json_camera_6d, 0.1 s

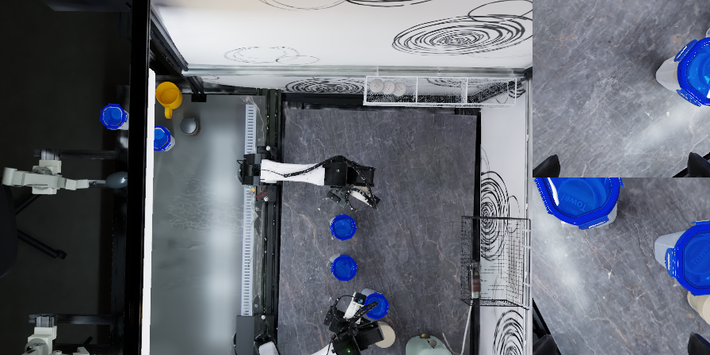R 260 443 1775, 9 -22 97, 93 37 -1, 93. L 275 34 1777, 30 23 92, -59 81 -1, 94. Camera 2016, -1 -2 -100
{"right": {"position": [0.260, 0.443, 1.775], "rotation": [0.355, -0.904, -0.239, 0.930, 0.368, -0.007], "gripper": 0.093}, "left": {"position": [0.275, 0.034, 1.777], "rotation": [0.751, 0.540, -0.380, -0.589, 0.808, -0.015], "gripper": 0.094}}

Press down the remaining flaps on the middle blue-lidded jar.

{"right": {"position": [0.254, 0.457, 1.765], "rotation": [0.362, -0.881, -0.305, 0.924, 0.383, -0.010], "gripper": 0.095}, "left": {"position": [0.275, 0.034, 1.777], "rotation": [0.751, 0.540, -0.380, -0.589, 0.808, -0.015], "gripper": 0.094}}
